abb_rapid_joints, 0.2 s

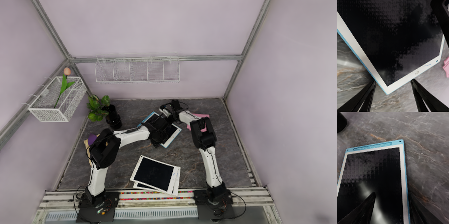R joints 20 134 100 -25 -26 -19, 499 -44 21, 29 58 -77, 75 -63 -19, 67. L joints -46 120 85 -34 0 -77, 332 -35 26, 23 -27 -93, 49 -80 35, 71. Camera -112 -61 874, 64 -1 -77, -2 -100 0
T_ROB_R: MoveAbsJ [20.0,134.4,99.9,-24.5,-26.5,-18.6], vmax, fine, tool0;
T_ROB_R: g_MoveTo 67.3;
T_ROB_L: MoveAbsJ [-45.8,119.7,84.9,-33.8,-0.3,-76.5], vmax, fine, tool0;
T_ROB_L: g_MoveTo 71.1;

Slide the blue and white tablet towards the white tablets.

T_ROB_R: MoveAbsJ [20.2,136.7,105.7,-34.4,-35.8,-30.3], vmax, fine, tool0;
T_ROB_R: g_MoveTo 67.5;
T_ROB_L: MoveAbsJ [-49.0,120.0,86.5,-28.6,-2.4,-86.0], vmax, fine, tool0;
T_ROB_L: g_MoveTo 71.3;
